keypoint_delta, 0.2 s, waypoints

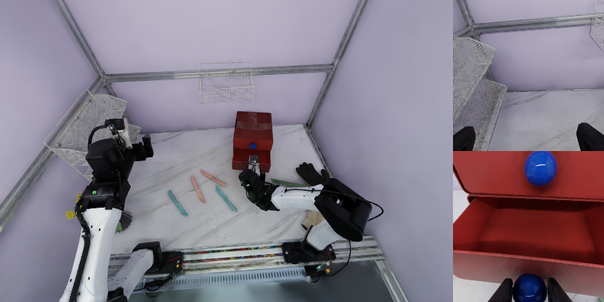R 103 720 473, 1 39 92, 100 1 -1, 30. L -330 452 430, -15 21 97, 99 7 13, 90. Camera 847, -1 78 63, 100 2 0

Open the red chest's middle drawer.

R503508455540510497480508496 L500500500500499500500499500
